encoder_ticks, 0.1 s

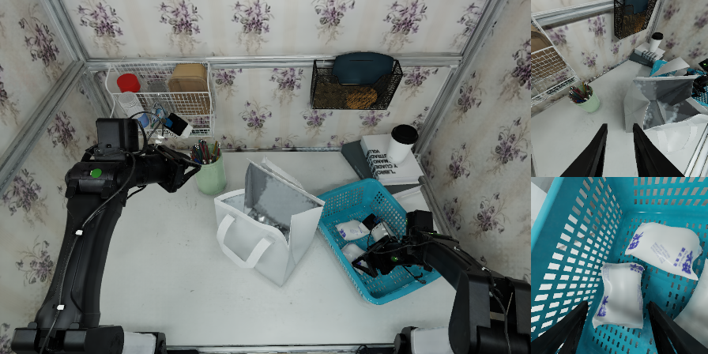R joints -13 80 38 -33 -35 -41, 261 -254 57, 33 53 -78, 63 -74 -24, 76. L joints -2 79 96 -57 33 24, 342 201 369, 63 -56 -54, -66 -75 1, 30. Camera -145 35 886, 65 -1 -76, -1 -100 0
1905,2958,2475,1672,1649,1577,76,2022,2951,3137,1395,2427,2321,30

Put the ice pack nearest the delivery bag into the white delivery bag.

1911,2990,2453,1737,1641,1590,75,2022,2951,3137,1395,2427,2321,30
